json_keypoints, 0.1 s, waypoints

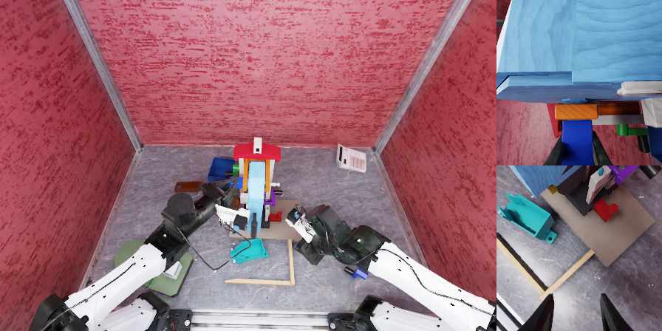R 197 -128 160, 39 32 -86, 73 -68 7, 45. L 303 82 312, 75 -67 0, 1 1 -100, 24. Camera -122 37 898, 65 1 -76, 2 -100 1
{"right": {"points": [150.4, -166.2, 263.6, 173.2, -105.5, 157.6, 220.4, -149.9, 162.2]}, "left": {"points": [213.4, 162.1, 311.1, 303.2, 82.4, 289.6, 302.6, 82.0, 333.4]}}

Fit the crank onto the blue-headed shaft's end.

{"right": {"points": [149.1, -184.8, 246.2, 148.5, -144.8, 128.4, 198.0, -187.6, 131.8]}, "left": {"points": [211.2, 159.7, 310.4, 297.6, 76.4, 300.5, 297.4, 76.2, 320.5]}}
